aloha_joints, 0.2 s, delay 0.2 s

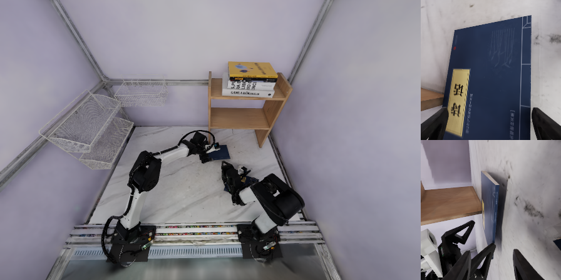R joints 29 95 17 56 16 97, 341 -158 59, 91 20 -37, -36 -7 -93, 46. L joints -36 132 102 -25 16 42, 439 -73 47, 29 -56 -78, -96 -18 -23, 91. Camera -56 -61 795, 63 -1 -77, -1 -100 1
[-0.623, 2.306, 1.787, -0.430, 0.275, 0.738, 0.98, 0.499, 1.654, 0.292, 0.973, 0.271, 1.700, 0.50]

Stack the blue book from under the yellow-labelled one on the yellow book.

[-0.623, 2.314, 1.791, -0.446, 0.281, 0.747, 0.98, 0.408, 1.909, 0.420, 1.113, 0.181, 1.654, 0.49]
